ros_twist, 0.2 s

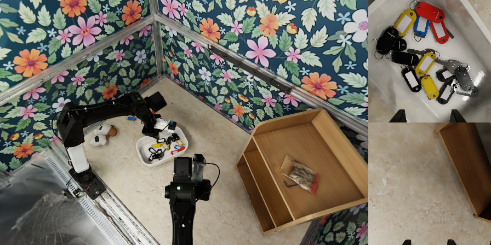R 292 -155 214, 55 -17 -82, 38 -82 43, 33. L 362 181 135, 14 -23 -96, -86 -51 0, 37. Camera 60 -259 1010, 41 37 -83, 67 -74 0

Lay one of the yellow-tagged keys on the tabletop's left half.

right_twist: {linear: {x: 0.000, y: 0.000, z: 0.000}, angular: {x: 0.00, y: 0.00, z: 0.00}}
right_gripper: {position: 0.034}
left_twist: {linear: {x: -0.021, y: 0.016, z: -0.031}, angular: {x: 0.03, y: -0.02, z: 0.57}}
left_gripper: {position: 0.037}
